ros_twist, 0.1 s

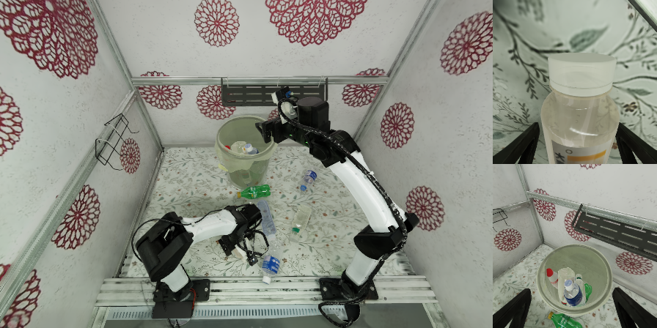R 416 -16 467, 79 54 -30, 56 -83 0, 93. L 161 105 30, -1 1 -100, -57 82 1, 82. Camera -119 64 892, 64 0 -77, -1 -100 -1

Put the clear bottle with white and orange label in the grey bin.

right_twist: {linear: {x: -0.012, y: -0.008, z: -0.027}, angular: {x: -0.10, y: 0.16, z: -0.01}}
right_gripper: {position: 0.094}
left_twist: {linear: {x: 0.000, y: 0.000, z: 0.000}, angular: {x: 0.00, y: 0.00, z: 0.00}}
left_gripper: {position: 0.082}
